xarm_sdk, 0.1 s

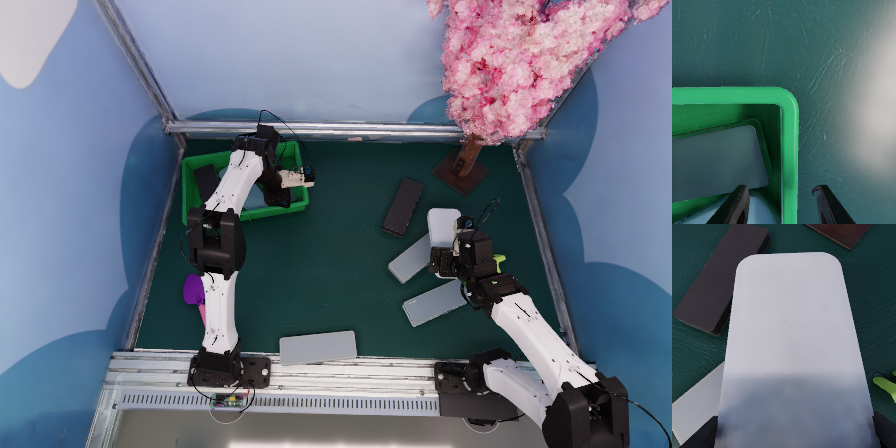R 289 -250 120, 66 1 -75, 0 -100 -2, 89. L 460 198 94, 7 -24 -97, -97 -23 -1, 44. Camera -88 38 989, 46 1 -89, 3 -100 0
right.set_servo_cartesian([289.3, -250.5, 120.4, -178.5, -41.4, -1.1])
right.set_gripper_position(828)
left.set_servo_cartesian([460.4, 197.8, 94.3, -179.3, -14.6, -77.0])
left.set_gripper_position(411)

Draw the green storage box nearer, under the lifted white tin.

right.set_servo_cartesian([287.2, -251.4, 118.3, -178.8, -40.6, -1.1])
right.set_gripper_position(451)
left.set_servo_cartesian([458.6, 196.6, 94.2, -179.6, -14.8, -77.1])
left.set_gripper_position(419)
